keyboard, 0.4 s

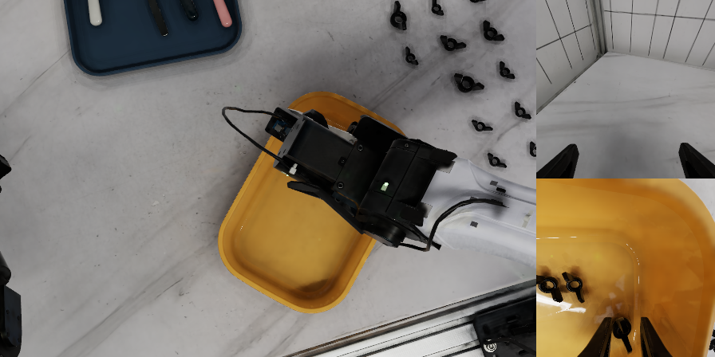R 99 739 143, 0 91 41, 48 -36 80, 28. L -394 673 131, -57 32 76, 79 -3 61, 91. Camera 772, -1 99 15, 100 1 0

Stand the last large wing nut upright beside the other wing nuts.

-
